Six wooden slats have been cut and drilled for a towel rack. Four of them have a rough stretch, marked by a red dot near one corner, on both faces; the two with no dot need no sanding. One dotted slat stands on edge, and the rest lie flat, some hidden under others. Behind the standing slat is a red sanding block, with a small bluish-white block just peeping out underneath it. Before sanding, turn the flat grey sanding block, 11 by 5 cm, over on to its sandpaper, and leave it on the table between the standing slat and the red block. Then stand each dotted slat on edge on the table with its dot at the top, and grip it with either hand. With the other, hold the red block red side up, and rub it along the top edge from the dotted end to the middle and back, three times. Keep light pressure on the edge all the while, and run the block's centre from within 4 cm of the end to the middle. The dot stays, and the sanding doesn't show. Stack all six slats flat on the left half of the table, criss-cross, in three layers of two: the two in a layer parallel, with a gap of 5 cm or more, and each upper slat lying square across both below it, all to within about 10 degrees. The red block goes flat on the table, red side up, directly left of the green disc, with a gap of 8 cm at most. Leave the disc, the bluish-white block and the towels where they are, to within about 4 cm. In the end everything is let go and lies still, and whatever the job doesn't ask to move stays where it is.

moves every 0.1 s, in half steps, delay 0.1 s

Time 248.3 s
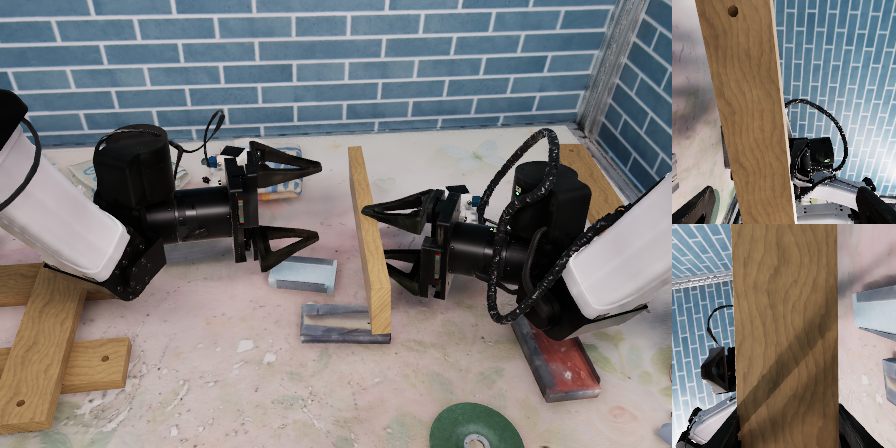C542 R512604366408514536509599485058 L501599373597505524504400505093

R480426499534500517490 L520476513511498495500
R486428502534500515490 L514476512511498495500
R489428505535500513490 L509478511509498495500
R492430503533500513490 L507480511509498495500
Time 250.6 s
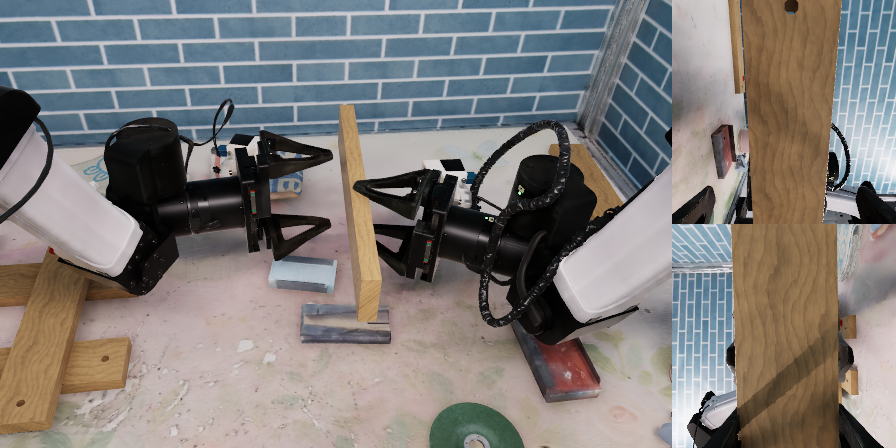C542 R509595366407501537501600500058 L504596375597502525502400500093

hold
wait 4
L508496503498502500500
L515494506
L525494508496504499500
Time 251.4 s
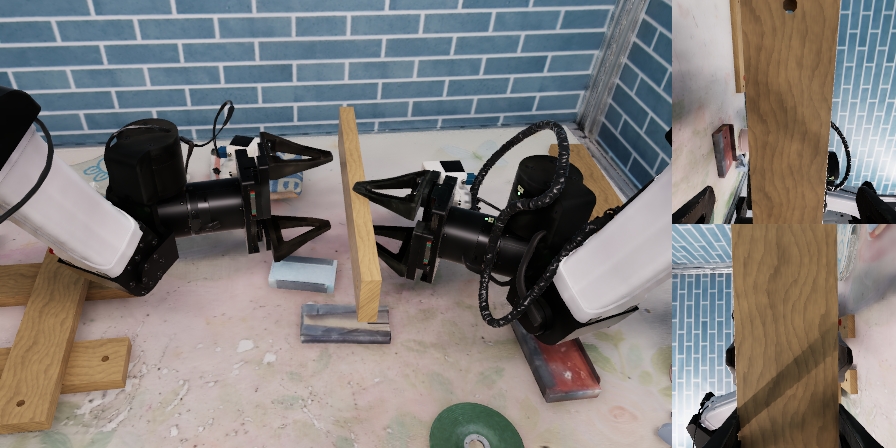C542 R509595366407501537501600500058 L504597375597502525502400501093

L531490512
L528492516
L524500517
L518508517
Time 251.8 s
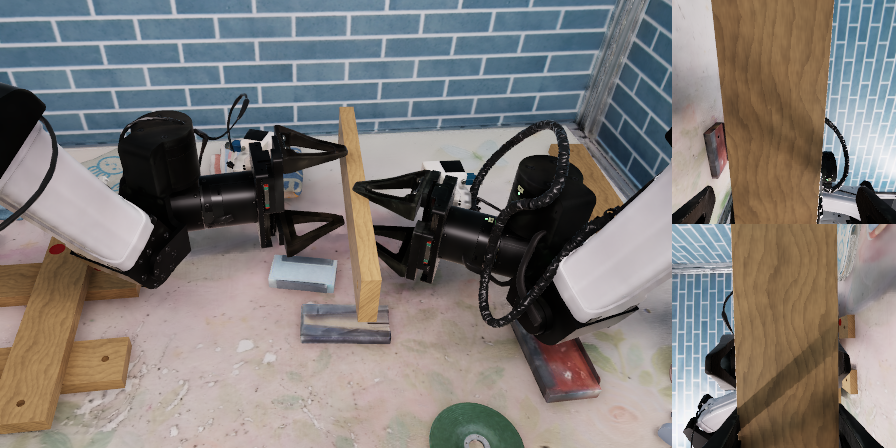C542 R509595366407501537501600500058 L508594375597501522501400501093

L518512517
L518516517
L520518517
L516518516494500499500
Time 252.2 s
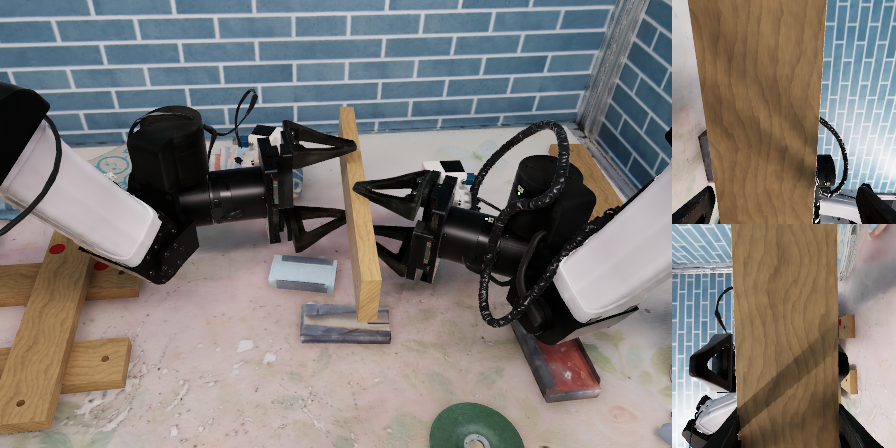C542 R509595366407501537501600500058 L510593375597501522501400500093

L510518516
L506516515
L504512513
L504510513
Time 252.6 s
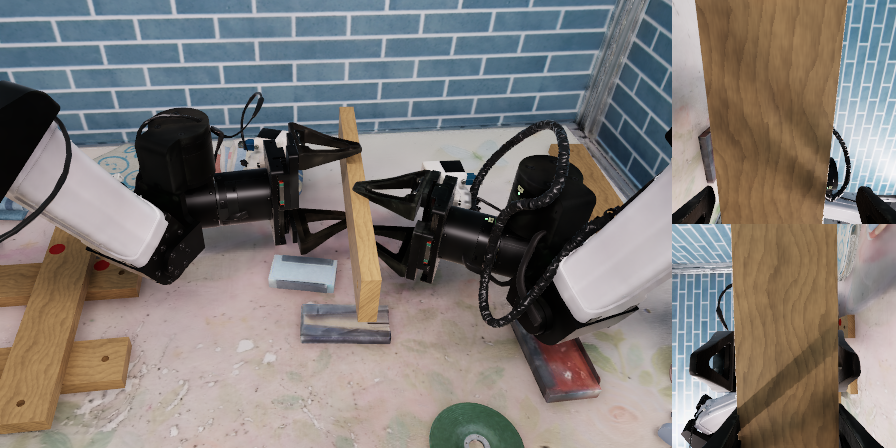C542 R509595366407501537501600500058 L511594375597501522501400502093

L504510513
L503510510
L501506506
hold
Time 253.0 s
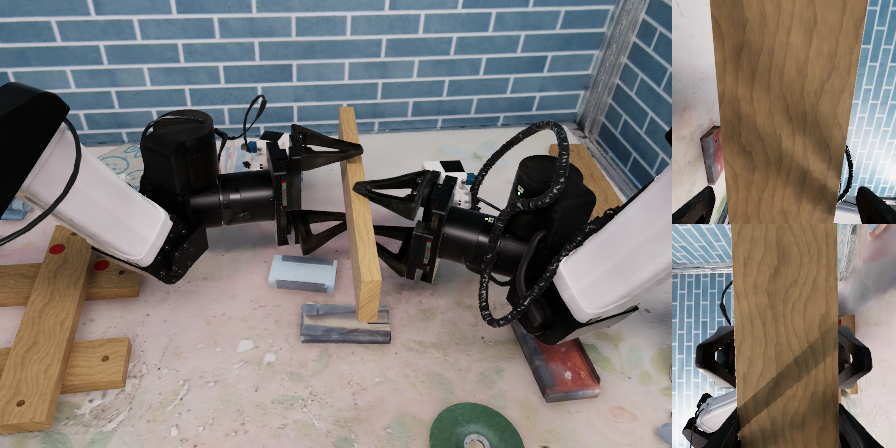C542 R509595366407501537501600500058 L512596377597502522501400504093

L500496502
L500496502
hold
hold
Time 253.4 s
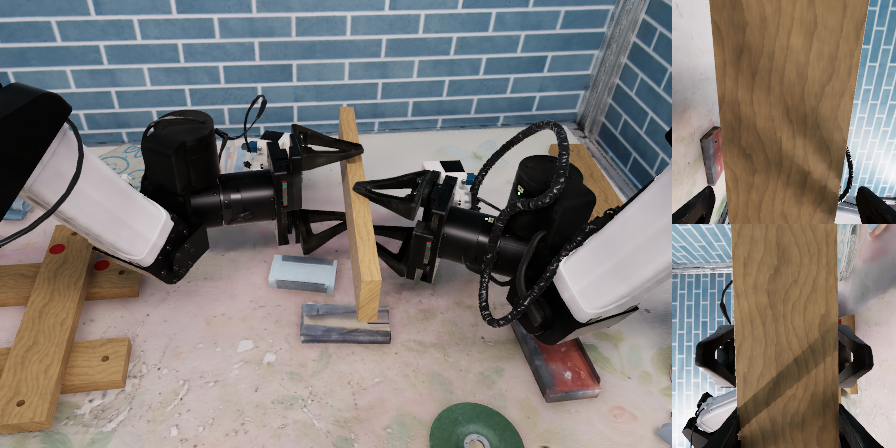C542 R509595366407501537501600500058 L512595377597501522501400503093

hold
hold
hold
L500500498500500502460
L500500498500500502460
